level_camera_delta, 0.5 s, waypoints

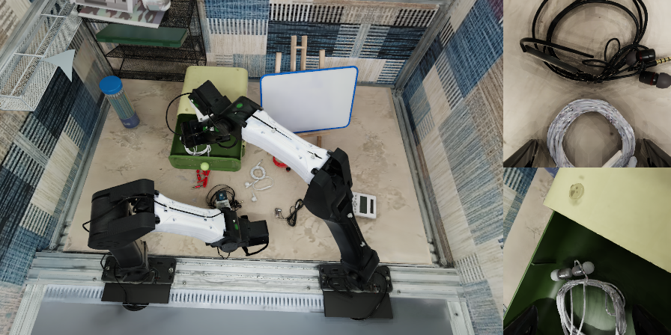R -146 709 486, -52 80 29, 81 37 44, 80. L -67 893 282, -10 88 46, 98 1 20, 82. Camera 907, 1 88 48, 100 -1 0

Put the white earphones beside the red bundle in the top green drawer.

R517484494501498495501 L503501503500498498488
